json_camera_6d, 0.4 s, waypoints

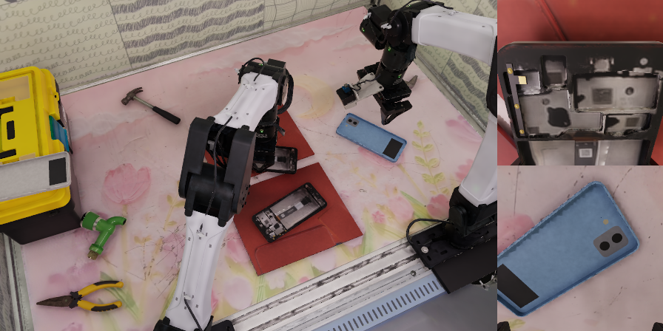R 304 -142 963, 0 53 85, -33 -80 50, 90. L 28 -24 951, -1 55 83, 11 -83 55, 73. Camera 837, 0 -52 -86
{"right": {"position": [0.304, -0.142, 0.963], "rotation": [-0.944, 0.281, -0.170, -0.329, -0.803, 0.497], "gripper": 0.090}, "left": {"position": [0.028, -0.024, 0.951], "rotation": [-0.994, -0.097, 0.050, 0.109, -0.829, 0.549], "gripper": 0.073}}

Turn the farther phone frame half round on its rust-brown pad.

{"right": {"position": [0.305, -0.142, 0.963], "rotation": [-0.947, 0.275, -0.168, -0.322, -0.806, 0.497], "gripper": 0.091}, "left": {"position": [0.030, -0.033, 0.941], "rotation": [-0.994, -0.098, 0.058, 0.114, -0.843, 0.526], "gripper": 0.070}}
